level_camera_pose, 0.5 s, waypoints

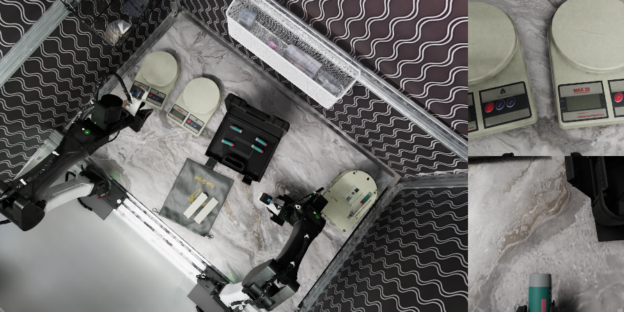R 127 1056 -37, -57 75 33, 51 1 86, 14. L -309 944 291, 44 71 55, 78 0 -63, 35. Camera 1096, 0 99 13, 100 0 0
R532764241443575533551501586014 L423736323544571555578500437035

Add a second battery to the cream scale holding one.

R559741242476578557590496542007
